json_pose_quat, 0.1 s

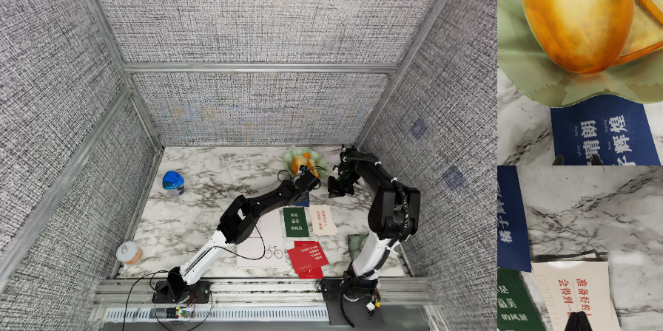R 352 -306 95, 1 19 -98, -20 -96 -19, 0. L 423 -171 53, 65 -21 -73, -33 -94 -2, 18. Camera -128 68 889, 64 -1 -77, -1 -100 0
{"right": {"position": [0.352, -0.306, 0.095], "rotation": [0.095, -0.990, 0.102, 0.005], "gripper": 0.000}, "left": {"position": [0.423, -0.171, 0.053], "rotation": [0.050, 0.916, -0.159, 0.365], "gripper": 0.018}}

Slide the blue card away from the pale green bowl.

{"right": {"position": [0.353, -0.306, 0.095]}, "left": {"position": [0.421, -0.170, 0.029], "rotation": [0.061, 0.911, -0.155, 0.378], "gripper": 0.000}}
